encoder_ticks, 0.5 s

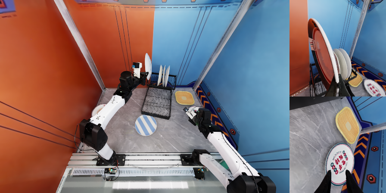R joints -2 55 33 -19 9 -53, 298 -341 143, 75 -18 -64, 42 -61 67, 27. L joints -23 98 91 11 21 -12, 470 44 429, 73 -68 6, -67 -72 17, 5. Camera -56 58 795, 65 0 -76, 0 -100 0
2028,2675,2423,1837,2152,1448,27,1790,3159,3083,2174,2281,1910,5

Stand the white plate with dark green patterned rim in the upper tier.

1998,2682,2345,1837,2265,1297,28,1774,3309,3259,2144,2334,1924,0
